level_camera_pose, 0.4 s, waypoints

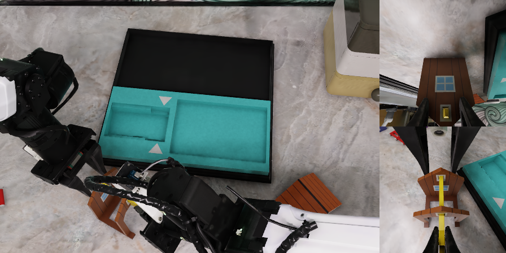R -82 639 215, -65 66 38, 50 -1 87, 8. L -170 643 262, 41 88 -23, 49 0 87, 37. Camera 731, -1 87 50, 100 1 0
R479660304435566538550499587008 L458661316541588477549500587037

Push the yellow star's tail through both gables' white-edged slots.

R479659304434564538550500587022 L458661316541588477548500588036
